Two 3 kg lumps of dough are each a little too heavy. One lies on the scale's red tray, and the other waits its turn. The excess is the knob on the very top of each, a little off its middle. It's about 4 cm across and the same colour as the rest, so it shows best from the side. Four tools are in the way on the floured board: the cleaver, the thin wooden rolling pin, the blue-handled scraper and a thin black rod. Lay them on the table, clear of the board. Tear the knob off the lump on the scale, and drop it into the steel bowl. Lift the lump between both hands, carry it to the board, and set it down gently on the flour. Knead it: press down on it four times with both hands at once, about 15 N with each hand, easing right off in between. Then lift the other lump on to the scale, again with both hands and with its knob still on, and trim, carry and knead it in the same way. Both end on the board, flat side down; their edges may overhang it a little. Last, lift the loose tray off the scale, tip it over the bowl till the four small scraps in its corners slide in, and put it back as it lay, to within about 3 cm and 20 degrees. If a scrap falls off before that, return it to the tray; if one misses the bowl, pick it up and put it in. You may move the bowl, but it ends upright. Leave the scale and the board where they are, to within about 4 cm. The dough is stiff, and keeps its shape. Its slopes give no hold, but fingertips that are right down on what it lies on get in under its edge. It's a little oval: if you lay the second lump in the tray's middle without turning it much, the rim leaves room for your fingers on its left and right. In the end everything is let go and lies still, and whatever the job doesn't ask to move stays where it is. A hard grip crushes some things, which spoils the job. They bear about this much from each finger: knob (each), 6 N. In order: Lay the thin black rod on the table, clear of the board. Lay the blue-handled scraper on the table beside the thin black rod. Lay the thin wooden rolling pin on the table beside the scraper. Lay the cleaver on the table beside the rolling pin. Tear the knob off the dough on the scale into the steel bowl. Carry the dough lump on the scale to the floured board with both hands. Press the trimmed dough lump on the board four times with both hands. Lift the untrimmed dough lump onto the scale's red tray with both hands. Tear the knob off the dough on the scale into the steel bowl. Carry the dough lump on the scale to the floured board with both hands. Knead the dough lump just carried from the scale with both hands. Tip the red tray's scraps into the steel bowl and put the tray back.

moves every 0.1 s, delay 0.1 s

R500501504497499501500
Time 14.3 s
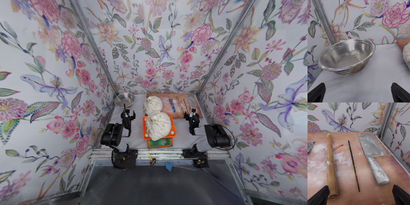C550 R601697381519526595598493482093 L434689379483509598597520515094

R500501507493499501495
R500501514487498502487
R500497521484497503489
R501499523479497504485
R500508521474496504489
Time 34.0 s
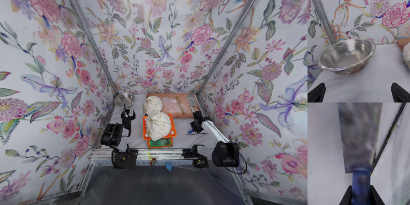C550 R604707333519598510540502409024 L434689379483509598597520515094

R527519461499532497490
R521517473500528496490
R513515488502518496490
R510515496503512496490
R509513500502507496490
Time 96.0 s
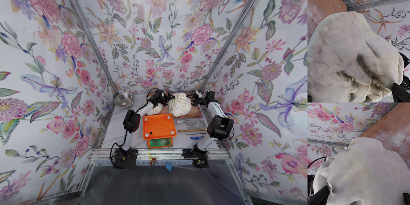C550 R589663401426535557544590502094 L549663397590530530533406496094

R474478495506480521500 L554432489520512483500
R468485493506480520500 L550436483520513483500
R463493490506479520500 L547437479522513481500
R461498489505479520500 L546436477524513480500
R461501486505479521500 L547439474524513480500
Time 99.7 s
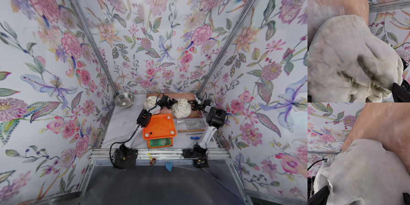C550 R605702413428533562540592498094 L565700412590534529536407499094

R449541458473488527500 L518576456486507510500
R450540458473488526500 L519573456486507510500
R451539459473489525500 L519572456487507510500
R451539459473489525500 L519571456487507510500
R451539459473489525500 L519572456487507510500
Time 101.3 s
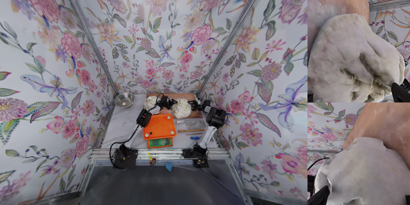C550 R604702412427531561539592499094 L563702410590535528536407499094

R496540453477504503500 L453571464479499529500
R495537457477504503500 L455567468480499527500
R494537460478504504500 L457567471480498526500
R491532461477503506500 L459567472480497525500
R490526461478502508500 L462563472479496523500
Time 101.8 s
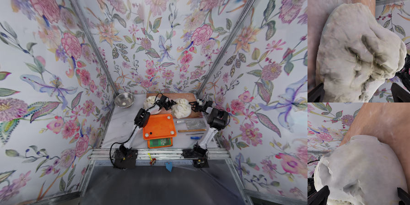C550 R607702408432536563545589498093 L559700405587543525545411498094

R488520463476501510488 L466560472481495523488
R484514464475499511488 L469556473482495523488
R478508468474497512472 L474554474485494524471
R472500472473496513478 L477559473487493526478
R467492476474495515466 L479567474487492528467
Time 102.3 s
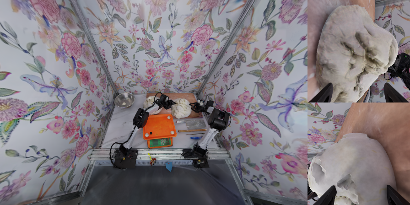C550 R610704405436546561549586486068 L557695404585546527548412498067

R461482483478493517476 L483573471487492530478
R459476491482492514462 L487564475490491528467
R454476493482491513474 L489550481494490526478
R451476495483490513465 L491538486497489524470
R446475497484489515480 L492531489499489523481
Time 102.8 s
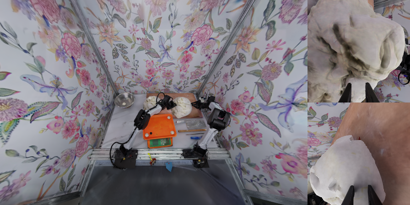C550 R611695409440556557553581476013 L563692400580549534554416494012

R440474500483488517493 L498530488500487524495
R445495494472491513500 L502533487501485526500
R465521488466496511500 L500540488499485526500
R478540485464500509500 L496551492497486526500
R486558478462501509500 L484579498491487528500
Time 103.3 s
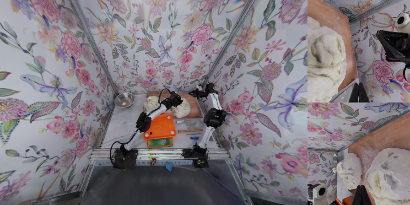C550 R595664421432547556555583498000 L576667397579536550550416480000

R490565476463502509500 L476602503486489530500
R491566476465502508500 L471620507482489531500
R491566476467502508500 L472623505481491531500
R491564477469501507500 L473620504481492530500
R491564478469501507500 L474620503481492530500
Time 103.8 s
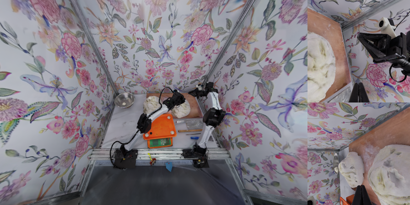C550 R595664420431549553554584493000 L578660396577532555551417478000

R491560478471501507500 L475616502481493529500
R492548479475501506500 L476599499483495525500
R494527482483500504500 L479569495487497519500
R496507487491500503500 L484535493491498512500
R497498490495500502500 L492509493495500506500
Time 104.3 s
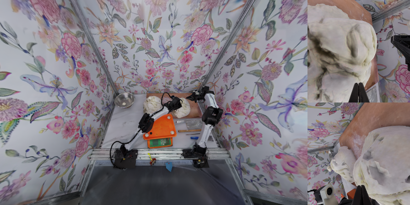C550 R593680417429557542550582473000 L573688398564554554568427492000

R498497493497500501500 L496500493497500503500
R499496495 L498497494
R499495498 L500494496
R500495499 L501491497
R500494500 L502490498
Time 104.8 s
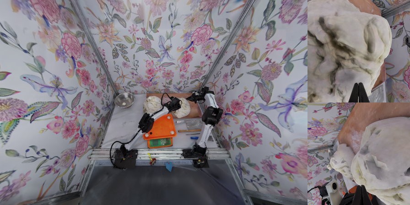C550 R592681414428558539549581469000 L570692397561560552572431495000

R500494501 L503489499
R500494501 L503488499
R500495501 L503489499
R500495501 L502492498
R500495501 L502493499
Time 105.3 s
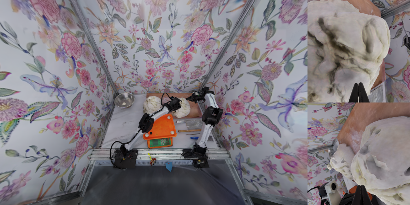C550 R592681414428558539549581468000 L571691397561560552572431495000

R500495501 L501493499
R500495501 L501494500
R500496501 L501494500
R501497501 L501496500
L501498500
hold
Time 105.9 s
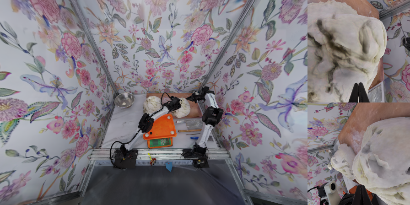C550 R592680414429558540549582469000 L571690397561559553572430495000

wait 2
R492503510 L498504501
R485507518 L496508502
R485517517 L497517501
R490531511 L497527500
R500541505494501501500 L497532500498501502500
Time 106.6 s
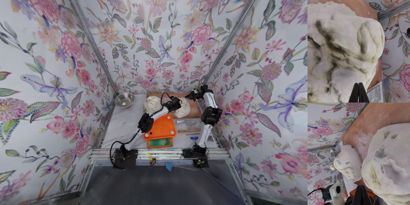C550 R588676418428556542550583475000 L571690397562557553570429494000

R505544502492502501500 L496533499498501503500
R506563496485503497500 L479580485487500516500
R507589488476504494500 L460633470475500529500
R507601481471504492500 L444656456468500537500
R506600477470503492500 L429680442461500545500
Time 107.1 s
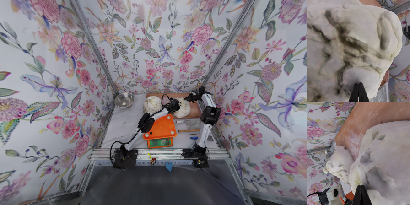C550 R588686418430559540551581470000 L570696396561559552572430495000

R505593477472502491500 L429677443462500544500
R505591477472502491500 L429675443462500544500
R506591477472502491500 L429675443462500544500
R506591477472502491500 L430673444462500544500
R506590477472502491500 L430673444462500544500
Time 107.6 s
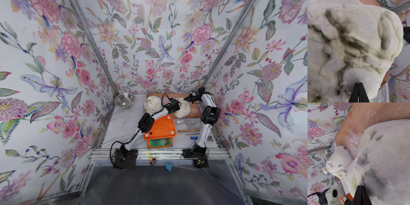C550 R588687418429559539551581470000 L570696396561559553571430495000

R506590478472502491500 L429674443462500544500
R506590478473502491500 L429674443462500544500
R506590477473502491500 L429674443462500544500
R506590477473502491500 L430673443462500544500
R501572484478501496500 L452632465473500531500
R496555490483500502500 L474592486484501519500
R496527496490499504500 L487549496492501510500
R495500501498499507500 L500506506500501501500
R496492501497499506500 L499499506
R496485501497499505500 L499492506
R497490500496499505500 L497501505499500503500
R496505497493499505500 L494517502497500506500
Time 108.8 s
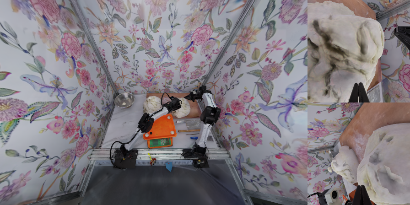C550 R588679419429557541550582473000 L572688398564555554569428492000

R496528494490499505500 L491536501495500507500
R497538494490499505500 L492543501495500507500
R497545496491499504500 L492548501496500506500
R497547497492500504500 L492554501496500506500
R499565493487501500500 L478595489487500516500
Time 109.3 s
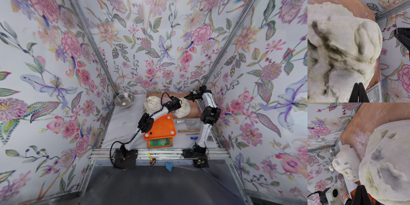C550 R587681418428557539549582471000 L571690397563556553569428493000

R500583487480501497500 L466629479479500525500
R502592480474501493500 L450653465472500533500
R502607472468501489500 L433682450464500542500
R503606472468501489500 L433679451465500542500
R503604472469501489500 L433677451465500542500
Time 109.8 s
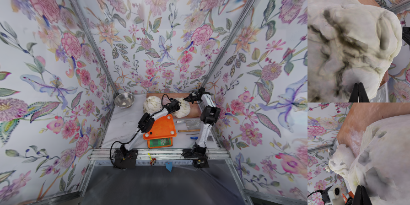C550 R587686417427556538547582469000 L570696396562558552571430494000

R503603473469501489500 L433677451465500542500
R503603473469501489500 L433676450464500542500
R503603473469501489500 L433677450464500542500
R503603472469501489500 L433676450464500542500
R503603473469501489500 L433676451464500542500
R503603473469501489500 L433676451465500542500
R505572483478502493500 L454635467474501531500
R507542494488502497500 L476594483483502520500
R505518499494501500500 L488551493491502511500
R504495503500501503500 L501509504499502502500
R504487503 L501502504499502503500
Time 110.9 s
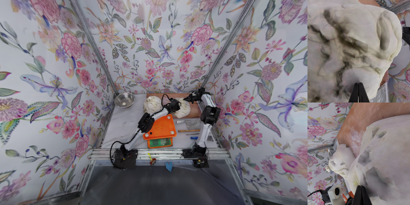C550 R587686417427556538547582469000 L570696396562558552571430494000

R503482502 L501496504499502503500
R502489499497500503500 L498506503498501504500
R501500497494500503500 L494525501496501507500
R501520494492500504500 L492544499494501509500
R501531495492500504500 L493550499495501508500
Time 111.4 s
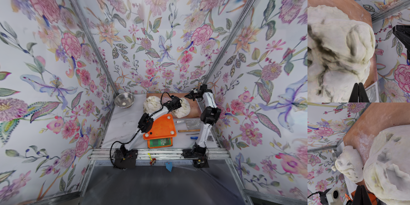C550 R588676419428555542548584474000 L572686398565554554568427492000

R501540496492500504500 L493555500495501507500
R501541497494500503500 L493561499496501507500
R503557493488501500500 L479598488487501517500
R505574488482502497500 L466634478479501526500
R507587481476502493500 L450656464472501534500
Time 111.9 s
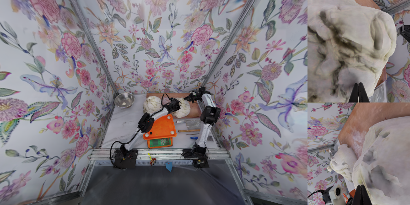C550 R587685417427557538547582469000 L570695396563558552571429494000

R507602474470502490500 L434684449464501543500
R507600474470502490500 L434681450465501542500
R507598474471502490500 L434679450465501542500
R508597475471502490500 L434679450465501542500
R508597475471502490500 L434678449465501542500
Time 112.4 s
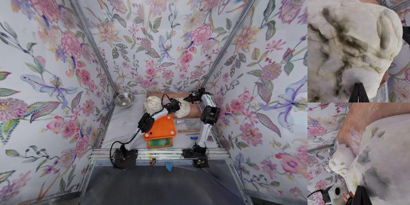C550 R587687417426556538547583468000 L570697396563558552571429494000

R508597475471502489500 L434678449465501542500
R508597475471502489500 L434678450465501542500
R508597475471502489500 L434678450465501542500
R508597475471502489500 L434678449465501542500
R505571484479502493500 L452636467474501532500
R503545494488501496500 L470594485484501523500
R501521499494500499500 L483552495492501513500
R500496503501499502500 L496511505500501504500
R500488503 L496505505499501504500
R500483503 L496497505499501505500
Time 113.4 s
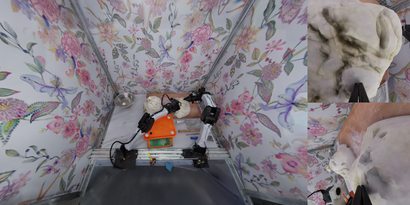C550 R587685418427556539547583470000 L570696396563559551571430494000

R500491499497499502500 L496502504498501505500
R499503497494499503500 L493515503497500506500
R498523494492499504500 L491537501495500508500
R498535495492499504500 L490549500495500509500
R498542495492499504500 L491555500495500508500
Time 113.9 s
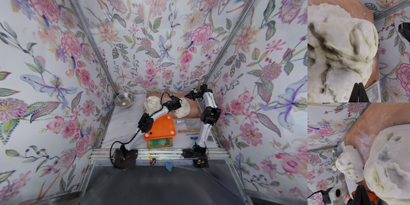C550 R588676419427555541548584473000 L572687397564555553569428492000

R499543497494499503500 L491560501495500508500
R500558493489500499500 L477597490487500517500
R502575488482501496500 L464632479479500526500
R503589480476501493500 L447660464472500535500
R504604473470501490500 L431683450465500542500
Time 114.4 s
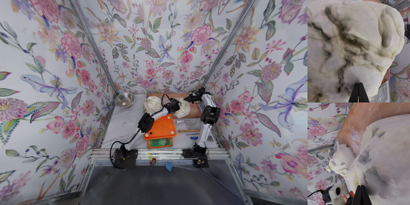C550 R587686417426556538547583468000 L570697396562560551572431495000

R504602473470501490500 L431681451465500542500
R504600473470501490500 L432678451465500542500
R504599474471501489500 L432677451465500542500
R504599474471501489500 L432678450465500542500
R504599474471501489500 L432678450465500542500
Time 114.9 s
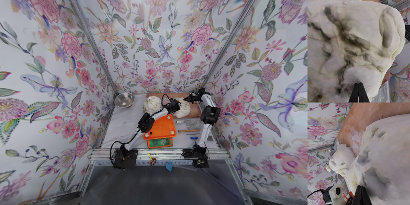C550 R587687417426556538546583469000 L570697396562560551572431494000

R504599474471501489500 L431677450465500542500
R505599474470501489500 L432677450465500542500
R504599474470501489500 L432676451465500542500
R504599474470501489500 L432675451465500542500
R504599474470501489500 L432677450465500542500
R506570485479501492500 L451636468474500532500
R508540495489502495500 L471594485483500521500
R506515500495501498500 L484552495491500512500
R504491504502500501500 L497511506499500503500
R504483504 L497504506499500503500
